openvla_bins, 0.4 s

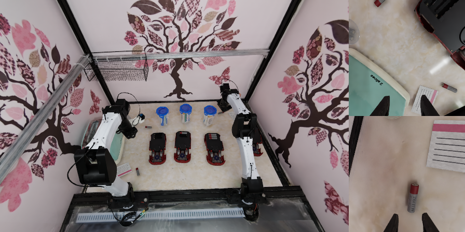R 373 -55 1085, 17 34 92, 43 82 -38, 29. L -250 105 815, 2 51 86, 73 58 -36, 39. Camera 860, -3 -65 -76

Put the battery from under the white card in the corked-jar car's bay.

128 133 142 128 127 127 78 128 128 128 128 128 128 108
